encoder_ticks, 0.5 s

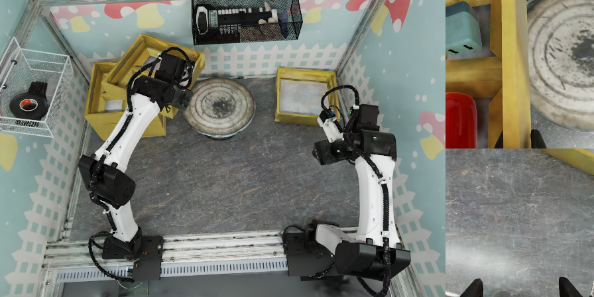R joints -11 66 74 -75 -11 -25, 241 -319 239, 40 11 -91, 27 -96 0, 57. L joints -25 108 114 -61 -10 8, 446 133 259, 57 -7 -82, -42 -88 -21, 14. Camera -121 2 979, 45 -1 -89, -2 -100 0
1927,2798,2887,1191,1926,1761,57,1762,3280,3342,1356,1932,2140,14

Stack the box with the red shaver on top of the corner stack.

1927,2798,2887,1191,1926,1761,56,1851,3354,3410,1338,1851,2001,13
